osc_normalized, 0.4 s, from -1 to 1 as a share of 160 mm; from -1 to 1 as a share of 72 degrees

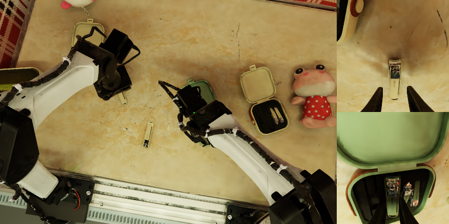R 256 -117 30, 11 -22 -97, 49 -84 24, 17. L 331 190 33, -1 0 -100, 55 -84 0, 34. Camera 153 -4 750, 18 3 -98, 16 -99 0

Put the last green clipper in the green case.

[-0.010, -0.001, -0.005, 0.014, 0.013, 0.004, 0.95, -0.001, 0.000, -0.002, -0.001, -0.003, 0.000, 0.23]
